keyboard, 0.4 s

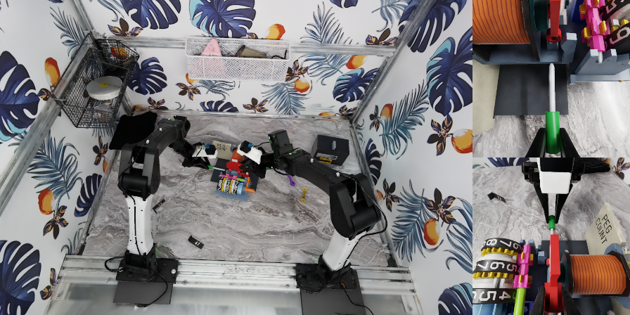R 42 792 503, -80 57 20, 23 -1 97, 15. L -105 854 541, 63 76 -14, -23 0 -97, 13. Camera 936, 2 83 56, 100 -2 0

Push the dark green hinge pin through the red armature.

R> d1 f3 i1 x15 L> x13
